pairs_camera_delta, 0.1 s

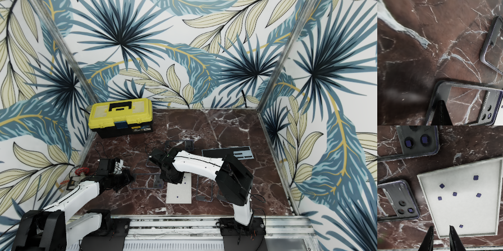R -80 270 818, -8 59 80, 97 22 -7, 19. L -299 281 875, 35 23 91, 82 -54 -19, 0. Camera 878, 0 -62 -78

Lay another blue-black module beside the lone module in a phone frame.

R: position x=+50 y=-3 z=+17 rotation rx=+0.4 ry=+7.7 rz=+12.6 grip=+3 | L: position x=-3 y=+8 z=+0 rotation rx=-2.0 ry=-1.0 rz=+0.3
